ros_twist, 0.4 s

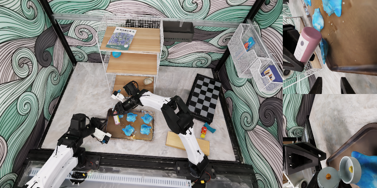R 258 158 86, -37 78 -51, 45 -33 -83, 27. L 209 210 70, 65 -49 -58, -43 40 -81, 28. Camera -132 -21 894, 56 3 -83, 6 -100 1

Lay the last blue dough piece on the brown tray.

right_twist: {linear: {x: 0.001, y: 0.001, z: 0.000}, angular: {x: -0.70, y: 1.46, z: -0.94}}
right_gripper: {position: 0.000}
left_twist: {linear: {x: 0.001, y: 0.000, z: 0.000}, angular: {x: 0.01, y: -0.01, z: 0.01}}
left_gripper: {position: 0.029}
